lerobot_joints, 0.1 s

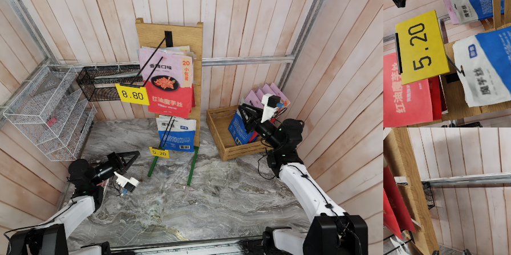R joints -3 71 49 35 -35 19, 395 -233 390, 83 52 18, 55 -81 -21, 19. L joints 5 74 27 53 65 103, 314 179 259, 50 -86 4, 29 13 -95, 2. Camera -94 -9 858, 66 -4 -75, -8 -100 -1
{"right_j1.pos": -3.0, "right_j2.pos": 70.6, "right_j3.pos": 48.9, "right_j4.pos": 34.8, "right_j5.pos": -34.8, "right_j6.pos": 19.0, "right_grip.pos": 20, "left_j1.pos": 5.2, "left_j2.pos": 73.9, "left_j3.pos": 26.8, "left_j4.pos": 52.6, "left_j5.pos": 64.7, "left_j6.pos": 103.2, "left_grip.pos": 2}

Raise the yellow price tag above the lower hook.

{"right_j1.pos": -5.7, "right_j2.pos": 69.6, "right_j3.pos": 42.2, "right_j4.pos": 34.0, "right_j5.pos": -30.6, "right_j6.pos": 17.9, "right_grip.pos": 21, "left_j1.pos": 5.5, "left_j2.pos": 77.1, "left_j3.pos": 28.4, "left_j4.pos": 54.0, "left_j5.pos": 69.3, "left_j6.pos": 106.0, "left_grip.pos": 2}
